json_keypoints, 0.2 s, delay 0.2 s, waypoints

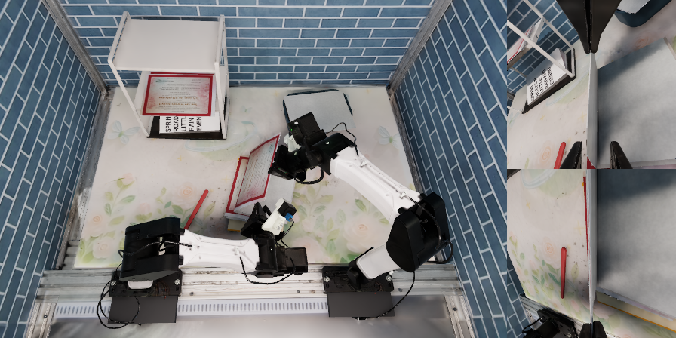R 281 -60 173, 14 57 -81, -20 -79 -58, 2. L 175 -25 149, 94 1 -34, -19 -80 -57, 22. Camera -123 17 963, 46 -3 -89, -2 -100 2
{"right": {"points": [263.6, -128.3, 270.6, 283.1, -52.0, 179.5, 278.8, -68.9, 166.9]}, "left": {"points": [62.3, -26.6, 190.4, 171.0, -41.8, 137.5, 179.2, -8.2, 161.3]}}

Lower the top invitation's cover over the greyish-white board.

{"right": {"points": [262.4, -129.8, 269.9, 280.8, -55.3, 177.2, 276.7, -71.2, 165.7]}, "left": {"points": [42.9, 4.0, 200.6, 147.8, -20.2, 142.1, 159.7, 20.8, 167.5]}}
